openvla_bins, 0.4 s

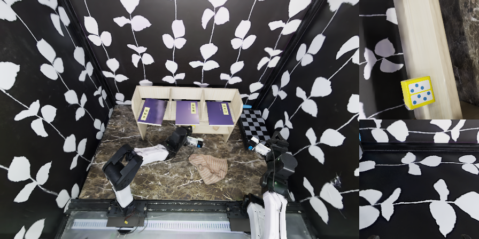R 453 90 709, 34 -72 60, 3 -64 -77, 69. L 59 69 892, 46 -38 81, -22 83 51, 44. Camera 893, 2 -63 -78

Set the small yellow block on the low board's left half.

128 128 128 128 128 128 192 104 154 100 130 129 127 156
